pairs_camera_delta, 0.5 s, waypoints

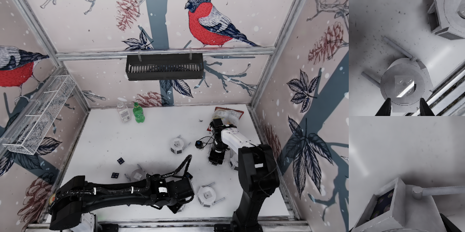R 220 216 920, 3 62 78, 33 -75 58, 78. L 6 358 748, 22 47 86, 71 52 -47, 34. Camera 895, -3 -65 -76

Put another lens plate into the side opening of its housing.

R: position x=+1 y=+10 z=-7 rotation rx=-2.8 ry=+0.6 rz=+0.3 grip=-12 | L: position x=-1 y=+0 z=+1 rotation rx=+0.0 ry=+0.4 rz=+0.3 grip=+1
